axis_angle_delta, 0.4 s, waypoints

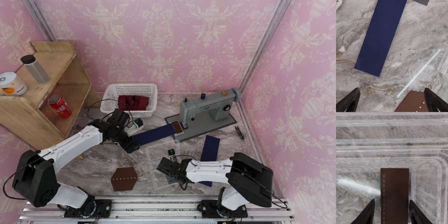R 155 -90 24, 35 8 -93, 26 -96 1, 52. L 281 131 132, 26 -31 -91, -75 -66 1, 94. Camera -128 -55 867, 63 0 -77, 0 -100 0

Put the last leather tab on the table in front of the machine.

right position: 0.1 0.1 0.6; rotation: 0.83 -0.39 -0.40 0.4; gripper: 5.2
left rotation: -0.46 -0.89 -0.06 0.1; gripper: 9.5
